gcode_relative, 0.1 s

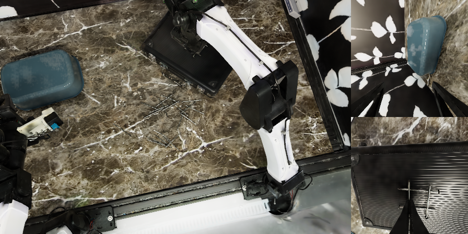R 486 -137 81, 24 -9 -97, -72 -68 -11, 2. L 341 371 155, 89 10 -45, -44 -4 -90, 92. Camera 126 -9 747, 19 -5 -98, -20 -98 1

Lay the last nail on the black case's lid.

T1 G91 G1 X0.0 Y0.0 Z0.0 A0.0 B0.0 C0.0 S0.0
T2 G91 G1 X0.0 Y0.0 Z0.0 A0.0 B0.0 C0.0 S92.0
